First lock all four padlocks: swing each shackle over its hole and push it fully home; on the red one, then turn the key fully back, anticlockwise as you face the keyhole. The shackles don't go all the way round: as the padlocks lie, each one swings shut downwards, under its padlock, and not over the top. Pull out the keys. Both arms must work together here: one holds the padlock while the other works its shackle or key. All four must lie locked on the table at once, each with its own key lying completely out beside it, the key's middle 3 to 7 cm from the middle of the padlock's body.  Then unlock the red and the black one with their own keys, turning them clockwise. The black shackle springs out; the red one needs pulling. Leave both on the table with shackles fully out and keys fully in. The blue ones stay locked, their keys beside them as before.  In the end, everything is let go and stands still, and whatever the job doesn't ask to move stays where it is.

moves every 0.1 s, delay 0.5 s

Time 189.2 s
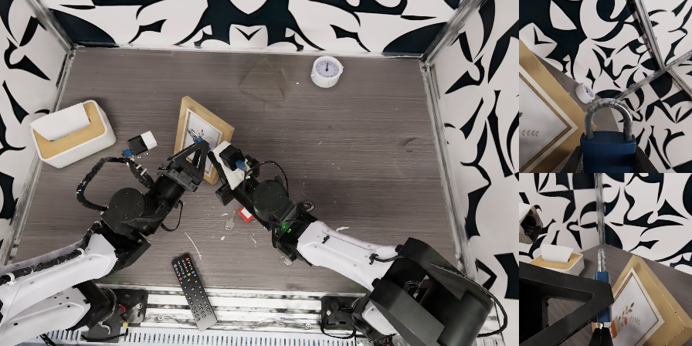C571 R471645313430508571571505570002 L469641318552499585549419469037

R508513489495502500499 L495498503500497499490
R508513490495502500499 L495498503500497499490
R508514489495502500499 L494498504500496499490
R509515488494502500499 L493497504501495499490
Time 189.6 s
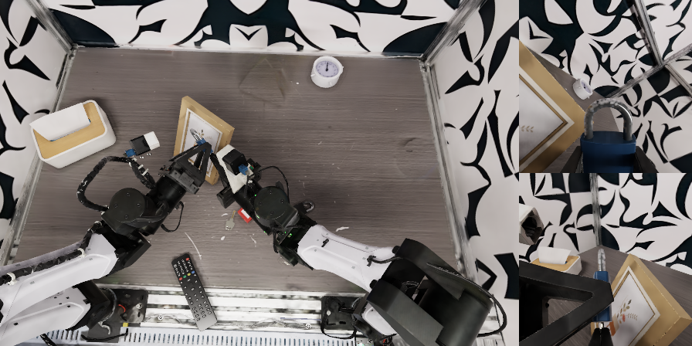C571 R473645312432506573573506568002 L470641317555500584549419468037

R509515488494502499499 L492497505501495499490
R508514490495502499499 L491496505501495499490
R507514490495501498499 L491496506501495499490
R507514490495501498499 L491496506501495499490
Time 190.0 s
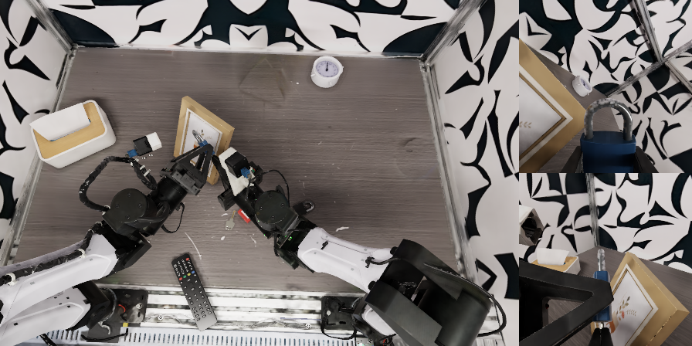C571 R473646312433506574574507567002 L471642316556501583549419468037

R506514491495500498499 L491496506501495499490
R506514491495500498499 L491496506501495499490
R506514491495500498499 L491496506501495499490
R506513491495500498499 L491496506501495499490
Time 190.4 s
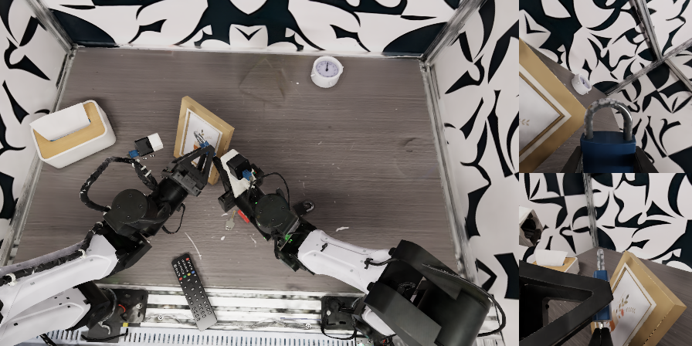C571 R474646311434505575575509565002 L471642316556501583549419468037

R506513492496500498499 L490496506501494499490
R505513492496500497499 L490496506501494499490
R505512492496500497499 L490496507501494499490
R504512493496500497499 L490496507501494499490
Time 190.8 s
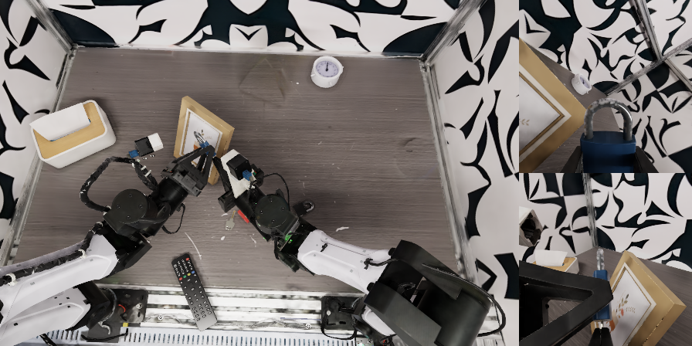C571 R474646311434505575575509565002 L471642316557501582549419467037

R504512493496500497499 L490496507501494499490
R504512493496500497499 L489496507501494499490
R504512493496500497499 L490496507501494499490
R503511494496500497499 L490496506501494499490
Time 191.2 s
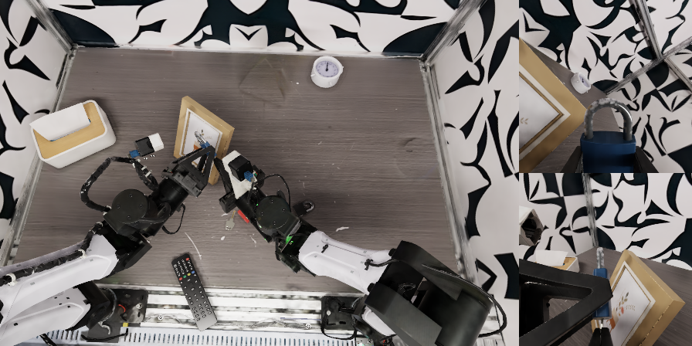C571 R474646310434505575575510565002 L472642316557501582549419467037

R503511495497500497499 L490496507501494499490
R502510495497500497499 L490496507501494499490
R502510495497499497499 L490496507501494499490
R502510495497499497499 L490496506501494499490
R502510495497499497499 L490496506501494499490
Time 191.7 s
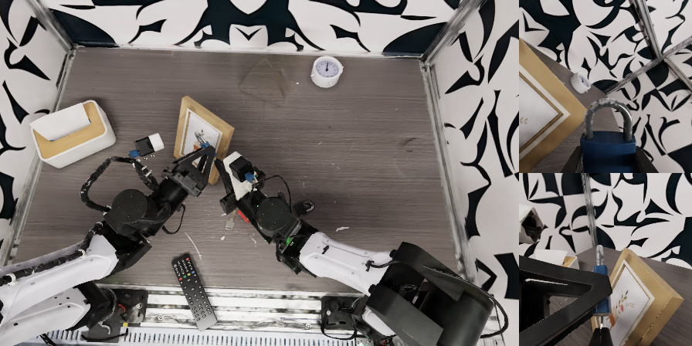C571 R475647310435506576576510565002 L472642316557501582549419467037

R502510496497499497499 L490496506501494499490
R502509496497499497499 L490496506501494499490
R501509496498499497499 L490496506501494499490
R501509497498499497499 L491496506501495499490
R501508497498499498499 L491496506501495499490
R501508497498499498499 L491496506501495499490
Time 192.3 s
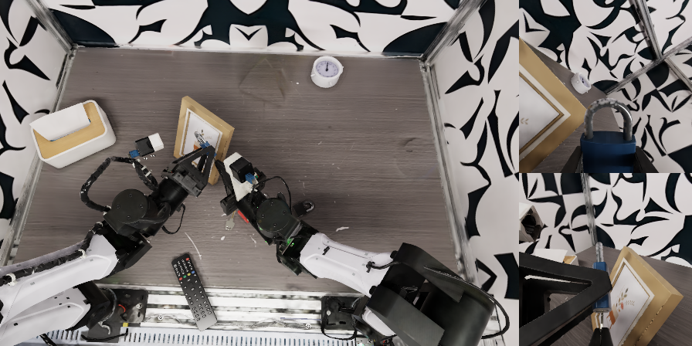C571 R475647310435506576576511564002 L471642316557501582549419467037

R501507497498499498499 L491496505501495499490
R501507497 L492496505501495499490
R501507498 L492496505501496499490
R501507498 L493496504501496499490
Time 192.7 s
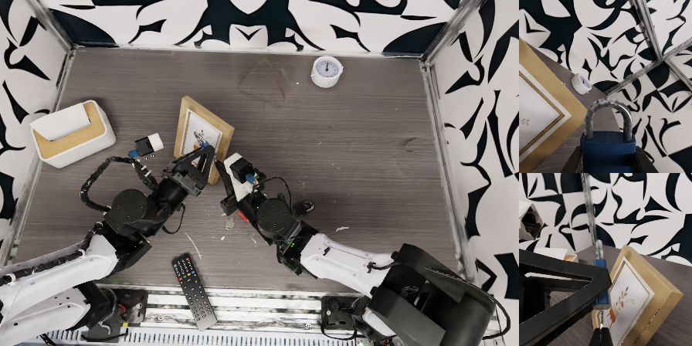C571 R475647309435507575576511564002 L471642316556501583549419468037

R501506498 L493497504501496499490
L504500497
R499493501 L522503487499512501490
R499491502 L526504485499514501490
R499492502 L523504487499513501490
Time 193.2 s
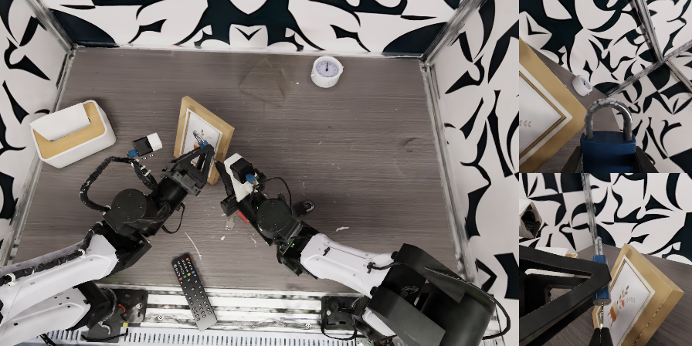C571 R475649309434509575575511565002 L468641319550500587550419471037

R499493502 L518504490499512501490
R499494502 L513504492499509501490
R499494502 L510504494499507501490
R499494502 L507504496499505501490
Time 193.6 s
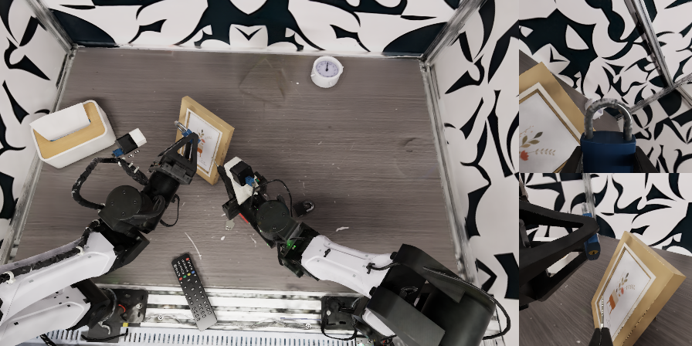C571 R476651308435511575576510565001 L464640321542498591552418474037

R499495502 L504504497499503501490
R499496501 L502504498
R499497500 L500504499
R499498500 L499504500
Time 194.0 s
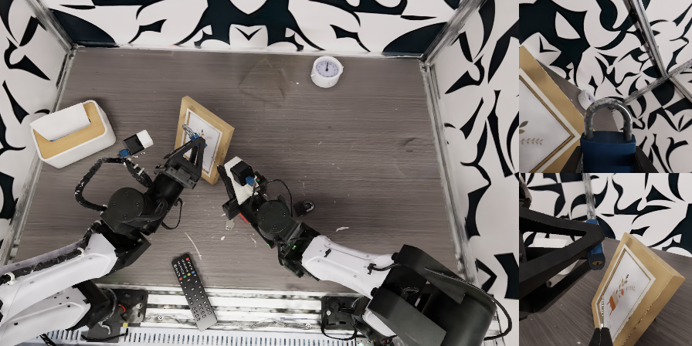C571 R476651308435511575576510565001 L467640319549498587550419470037

L499504500
L498503500
L499503500
L499503500
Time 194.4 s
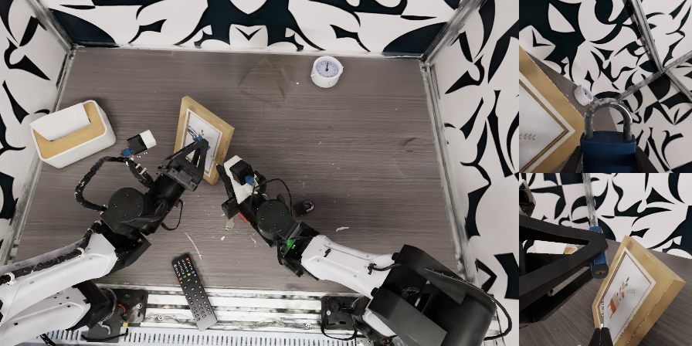C571 R475650308434510575576511565001 L468640318551498586549419469037

L498502500
L498502500
L498502500
hold
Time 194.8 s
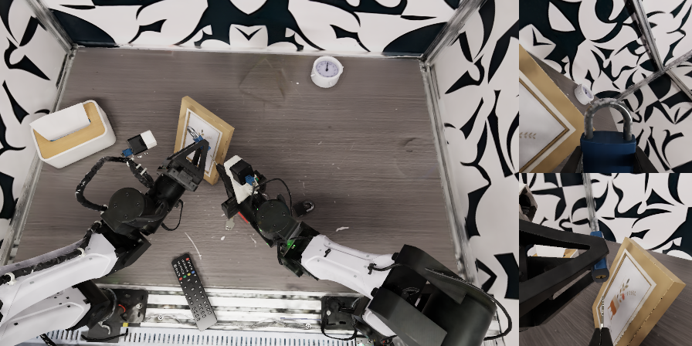C571 R475649308434510575575511565001 L468640318551499586549419469037

hold
hold
hold
hold
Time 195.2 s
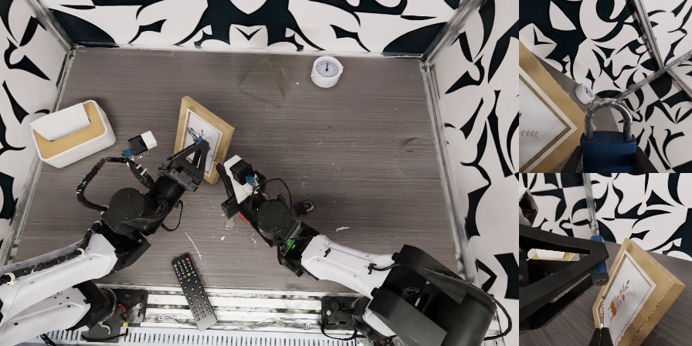C571 R475649308434509575575511565001 L468641318551499586550419470037

hold
L499500500498500501490
L498501499497500502490
L494505497493500506490
L491507495489499508490
L487512493485498512490
L486516493481498515490
L485519494478497517490
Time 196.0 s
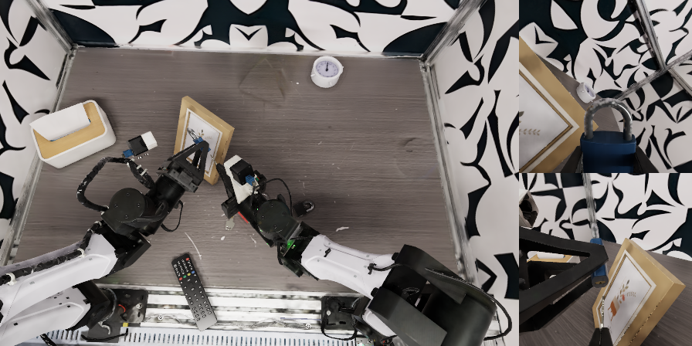C571 R475649308434509575575511565001 L468642318551501586551419471037

L483523493476497519490
L481527492475497520490
L479529490475496520490
L478528488475496520490
